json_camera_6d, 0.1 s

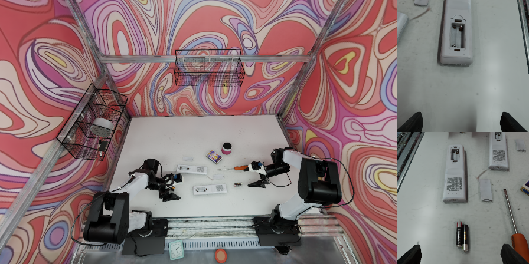R 256 235 840, -83 40 39, -7 -76 65, 75. L -106 300 837, 72 44 54, 9 71 -70, 74. Camera 891, -1 -64 -77
{"right": {"position": [0.256, 0.235, 0.840], "rotation": [-0.554, -0.512, -0.656, -0.065, -0.759, 0.648], "gripper": 0.075}, "left": {"position": [-0.106, 0.300, 0.837], "rotation": [0.688, -0.554, -0.469, 0.093, 0.708, -0.700], "gripper": 0.074}}

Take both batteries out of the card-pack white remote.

{"right": {"position": [0.256, 0.234, 0.839], "rotation": [-0.554, -0.511, -0.657, -0.064, -0.761, 0.646], "gripper": 0.075}, "left": {"position": [-0.101, 0.273, 0.821], "rotation": [0.584, -0.551, -0.595, 0.053, 0.758, -0.650], "gripper": 0.075}}
